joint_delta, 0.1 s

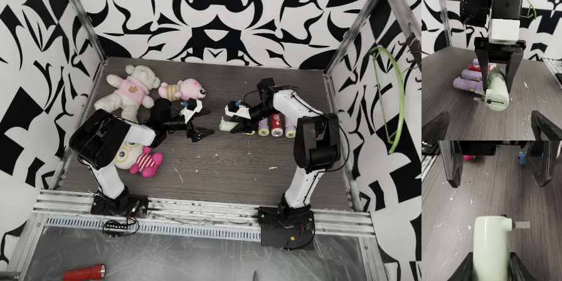R joints 16 106 77 -56 -48 -81, 308 -93 119, -14 73 -67, 99 16 -4, 36. L joints -28 100 38 53 50 3, 304 -2 149, 20 -97 -13, -97 -21 9, 86. Camera -186 -24 918, 47 1 -88, 7 -100 2

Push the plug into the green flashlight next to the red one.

R497498512490483490482 L500514505496501496501
